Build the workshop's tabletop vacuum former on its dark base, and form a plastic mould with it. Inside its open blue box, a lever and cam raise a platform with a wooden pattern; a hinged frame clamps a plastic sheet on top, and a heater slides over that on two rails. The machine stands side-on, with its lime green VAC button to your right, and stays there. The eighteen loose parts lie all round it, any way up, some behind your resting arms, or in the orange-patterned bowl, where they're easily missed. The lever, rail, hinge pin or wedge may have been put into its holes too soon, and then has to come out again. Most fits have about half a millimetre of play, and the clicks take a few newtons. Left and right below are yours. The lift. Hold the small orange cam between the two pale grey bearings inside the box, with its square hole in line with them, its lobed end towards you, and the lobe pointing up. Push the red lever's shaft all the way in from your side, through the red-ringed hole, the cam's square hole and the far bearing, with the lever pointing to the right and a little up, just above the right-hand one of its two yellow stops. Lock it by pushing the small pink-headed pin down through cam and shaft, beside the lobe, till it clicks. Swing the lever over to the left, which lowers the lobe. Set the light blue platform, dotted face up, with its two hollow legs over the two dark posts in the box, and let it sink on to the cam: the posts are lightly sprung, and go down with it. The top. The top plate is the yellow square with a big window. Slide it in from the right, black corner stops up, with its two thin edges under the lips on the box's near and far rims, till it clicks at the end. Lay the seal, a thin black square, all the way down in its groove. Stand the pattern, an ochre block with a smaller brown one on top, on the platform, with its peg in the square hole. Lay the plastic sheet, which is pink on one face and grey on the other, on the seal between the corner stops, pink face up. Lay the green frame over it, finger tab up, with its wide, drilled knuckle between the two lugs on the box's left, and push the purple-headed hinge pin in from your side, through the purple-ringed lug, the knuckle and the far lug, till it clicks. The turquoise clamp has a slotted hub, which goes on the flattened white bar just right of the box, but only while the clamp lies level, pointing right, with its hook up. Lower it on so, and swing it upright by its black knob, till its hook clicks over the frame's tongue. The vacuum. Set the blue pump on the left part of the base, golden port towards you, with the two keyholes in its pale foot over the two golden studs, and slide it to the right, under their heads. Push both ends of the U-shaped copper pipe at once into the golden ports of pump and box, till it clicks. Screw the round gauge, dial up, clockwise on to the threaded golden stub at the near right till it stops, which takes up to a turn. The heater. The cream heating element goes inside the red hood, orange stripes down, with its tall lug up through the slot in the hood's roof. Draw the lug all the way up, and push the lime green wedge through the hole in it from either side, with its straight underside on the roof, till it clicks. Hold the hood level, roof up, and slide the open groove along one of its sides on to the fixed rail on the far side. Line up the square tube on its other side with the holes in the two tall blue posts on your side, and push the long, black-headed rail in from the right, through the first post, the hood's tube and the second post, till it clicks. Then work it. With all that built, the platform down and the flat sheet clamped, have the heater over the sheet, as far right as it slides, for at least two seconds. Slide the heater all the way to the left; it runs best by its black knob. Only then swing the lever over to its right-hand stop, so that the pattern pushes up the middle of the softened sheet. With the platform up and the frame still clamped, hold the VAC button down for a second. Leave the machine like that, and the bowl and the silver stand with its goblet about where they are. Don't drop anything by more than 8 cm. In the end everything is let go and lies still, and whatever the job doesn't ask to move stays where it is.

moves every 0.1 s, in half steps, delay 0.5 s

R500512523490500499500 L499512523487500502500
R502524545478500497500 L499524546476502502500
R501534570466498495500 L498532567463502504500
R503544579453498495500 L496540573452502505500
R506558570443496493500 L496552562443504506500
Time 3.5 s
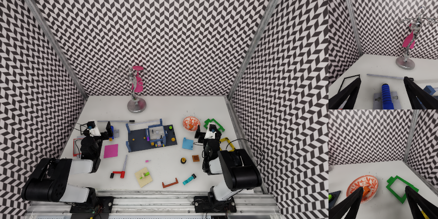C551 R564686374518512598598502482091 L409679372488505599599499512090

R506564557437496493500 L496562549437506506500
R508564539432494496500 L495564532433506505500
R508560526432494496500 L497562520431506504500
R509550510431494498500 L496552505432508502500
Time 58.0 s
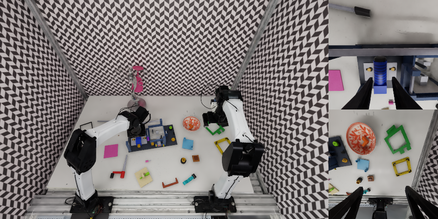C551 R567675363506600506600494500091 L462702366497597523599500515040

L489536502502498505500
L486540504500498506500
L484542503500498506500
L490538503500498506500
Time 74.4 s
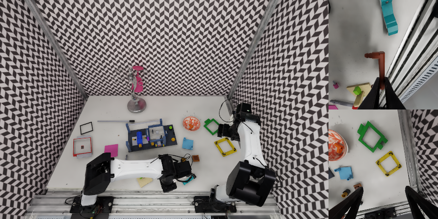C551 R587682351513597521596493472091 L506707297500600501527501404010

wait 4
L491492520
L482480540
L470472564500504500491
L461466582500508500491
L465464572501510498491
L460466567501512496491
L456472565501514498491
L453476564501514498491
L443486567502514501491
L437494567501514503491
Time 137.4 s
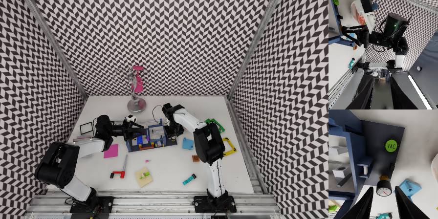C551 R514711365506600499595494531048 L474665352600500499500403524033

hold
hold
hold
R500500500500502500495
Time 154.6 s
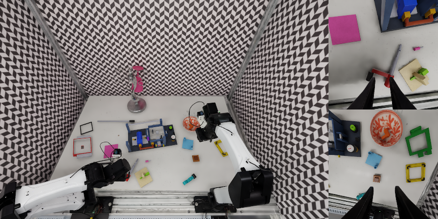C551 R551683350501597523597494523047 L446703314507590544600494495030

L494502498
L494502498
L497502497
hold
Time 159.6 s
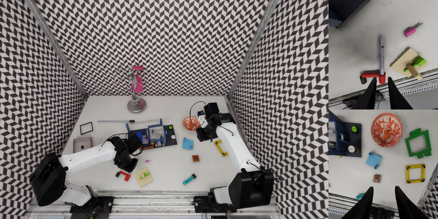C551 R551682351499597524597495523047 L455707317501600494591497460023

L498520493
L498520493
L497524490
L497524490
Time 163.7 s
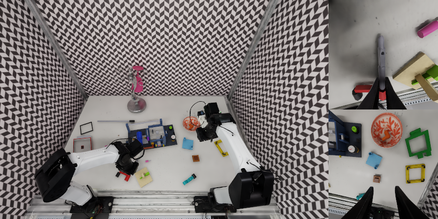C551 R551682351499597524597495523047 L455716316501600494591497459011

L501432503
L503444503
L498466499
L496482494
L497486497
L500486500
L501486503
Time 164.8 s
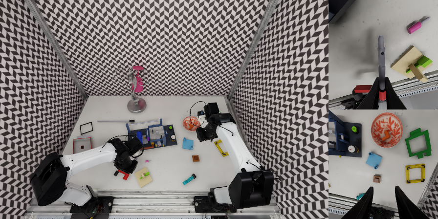C551 R551682351499597524597495523047 L455709315500600493591497459012

hold
hold
R481498506509510505495 L522488516502490488490
R460496512520520511495 L543474529503478478490
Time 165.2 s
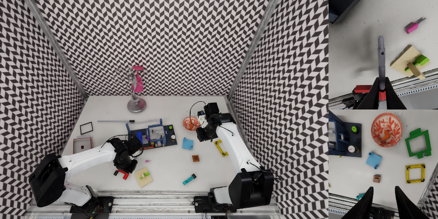C551 R551682351499597524597495523047 L455707315501600493591497459012

R444492515528530518491 L560460542505468466490
R434486520534534524493 L570454547505464460490
R436480527534538531500 L571452552504462457490
R437480529535538535500 L575450553503462454490
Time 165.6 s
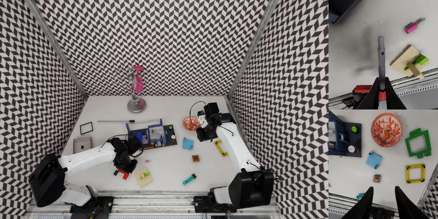C551 R551682351500597524597495523047 L455707315501600493591497460012

R435476529531538538500 L576452556502462452490
R435474524531536540500 L577452558500464449490
R433468522529534544500 L578460563500466449490
R435466518528534548500 L579466567501466448490
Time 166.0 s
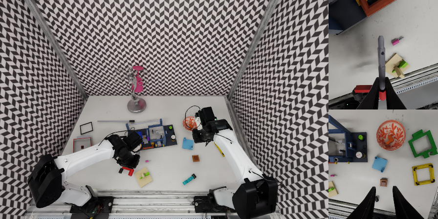C551 R544682350496594534599500513037 L462701320515599496595485471012

R438464515525532551500 L580472570500468445490
R437462512524530553500 L579478571499470442490
R440460509522528554500 L573482570497474442490
R439458505519524555500 L567488565496476444490
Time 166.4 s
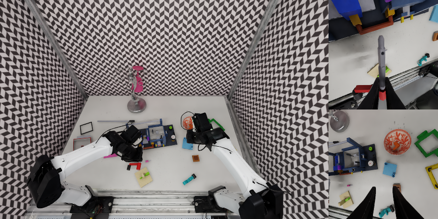C551 R534680351487588547599515498037 L471695326534594500593466489012

R442456501517522556500 L563480564494480443490
R444454498516522558500 L561470563497482440490
R445454494513520560500 L555462561498486438490
R446454492512518559500 L548458557498488438490
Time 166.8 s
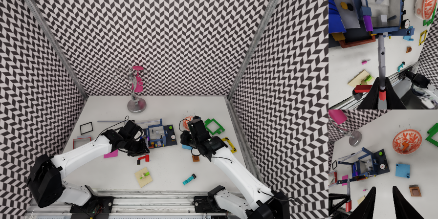C551 R526677350476579557592536488037 L480690334555583507583444504012

R450452491509516560500 L541450552497492435490
R451450489506514561500 L534444548497496435490
R455450484505512561500 L525438538499502434490
R455448483502510562500 L517432531501506435490
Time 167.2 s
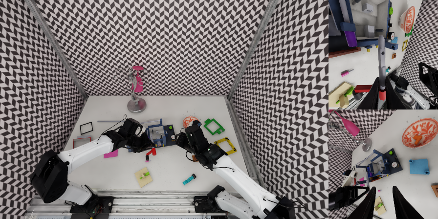C551 R518673348464569563579558482037 L487688342572568512566427516012

R458450479500508561500 L506420519503512436490
R461450478499508563500 L498410512505518436490
R464450475498506563500 L487406500507524441490
R468450476496504560500 L480414489509528448490
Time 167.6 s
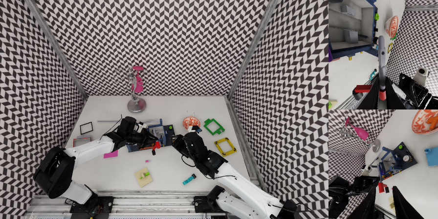C551 R512670344451557566561576479037 L491683349587547515543413525012

R477454486498504548500 L482436483509524461490
R475454487496502547500 L489460482510518476490
R473458487495500547500 L493482485509512486490
R475464485497500541500 L493494489510508491490
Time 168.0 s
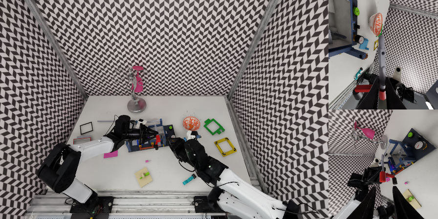C551 R506666339440545566538589475037 L492674353597522512518406529012

R477468499500500530500 L493500496509504492490
R480472508503502522500 L492506497508502494490
R480476516503502516500 L494508500508500496490
R480482516504502512500 L494508500507500498490
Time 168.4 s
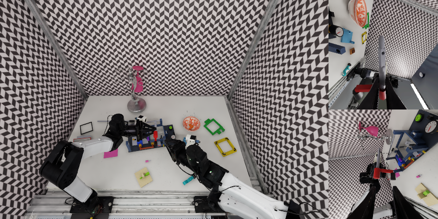C551 R503663335432534565518594471037 L490665352600505503504404528012

R480484516505500510500 L497500501508500496490
R480478516505500510500 L497494501508500496490
R485474514507500511500
R487472508508500509500
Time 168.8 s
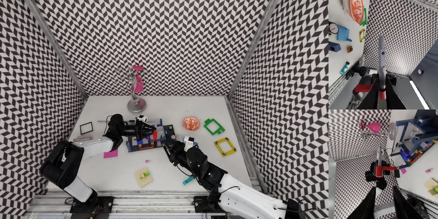C551 R500661334428527564507595468037 L490664351600503501502404527012

R489470507508500509500
R492470506508500509500
R492472506508500509500
R492470506508500509500
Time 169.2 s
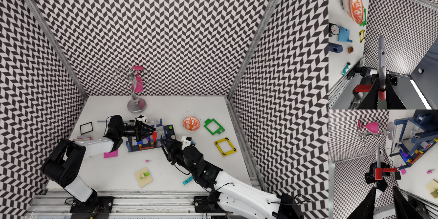C551 R498663336429528564507594467037 L489665351600501501501403525012

R492474504506500508500
R495480502504500506500
R497484503
R499490502
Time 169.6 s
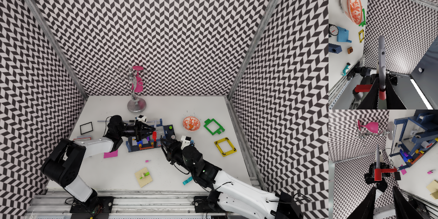C551 R498663337429528564507594467037 L489664351600501501500403524012

hold
hold
hold
hold
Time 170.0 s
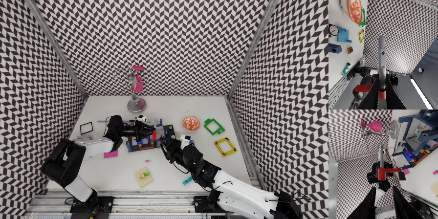C551 R497660337428524565504595469037 L489665351600501501500403524012

R496504507
R490506511
R484506516500498500500
R483502518
R483498518501496503500
R482494515501494504500
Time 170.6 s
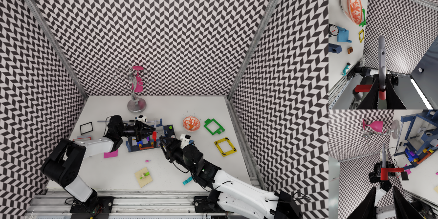C551 R497659338428523565503595470037 L489665351600501501500403524012

R483494511501494504500
R485494507501494503500
R485496506
R487498508
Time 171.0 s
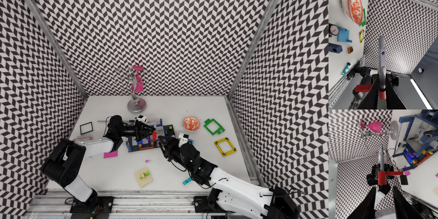C551 R495661340429525566504595469037 L489665351600501501501403524012

R487500508
R490500505
R493496502
R496494499
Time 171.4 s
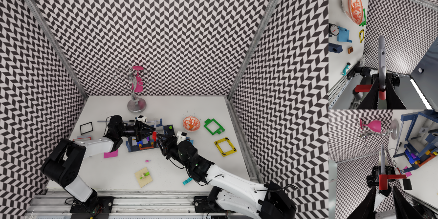C551 R493661342428524565504595468037 L489665351600501501501403524012

R496496499
R496498499
hold
hold
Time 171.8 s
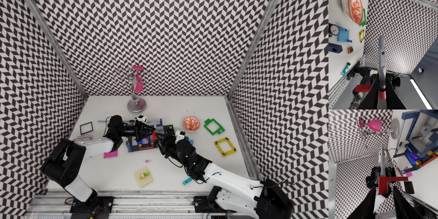C551 R491662344428524565504595468037 L489665351600501501501403524012

hold
hold
hold
hold
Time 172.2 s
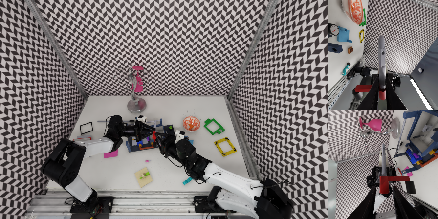C551 R491661344427524564503595469037 L489665351600501501501403524012

R497500503501500503500
R494502504501500504500
R493502508500500506500
R493504508499500508500
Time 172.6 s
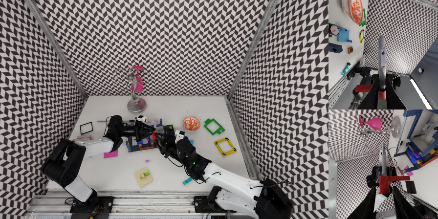C551 R491661344426524564503595469037 L489665351600501501501403524012

R496504505498500506500
hold
R501504498
R501506498
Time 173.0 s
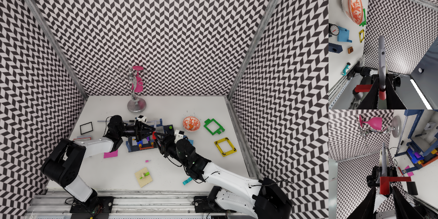C551 R490661344426523564503595469037 L489665351600501501501403524012

R501506498
R501506498
R501508498
R501508498
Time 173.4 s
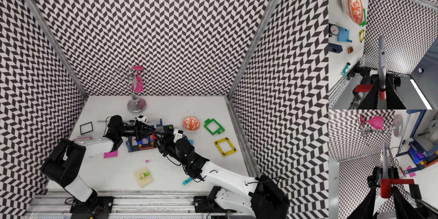C551 R489661345426521564501595470037 L489665351600501501501403524012

R501508498
R503508499
R503508499
R501508498
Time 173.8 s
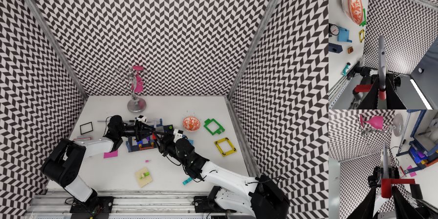C551 R489660345425520564500595469037 L489665351600501501501403524012

R501506498
hold
hold
hold
R500500500500500500492
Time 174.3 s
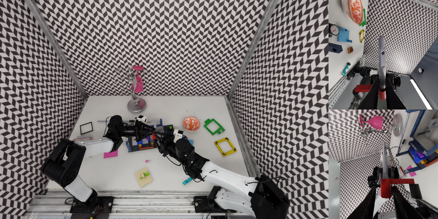C551 R489661345425520563500595469037 L489665351600501501501403524012

R500498500500500500492
hold
hold
hold
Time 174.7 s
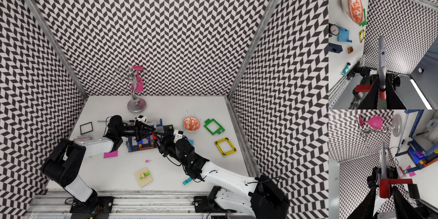C551 R489662345426521563500595468037 L489665351600501501501403524012

hold
R500500500500500500493
R500500500500500500493
hold
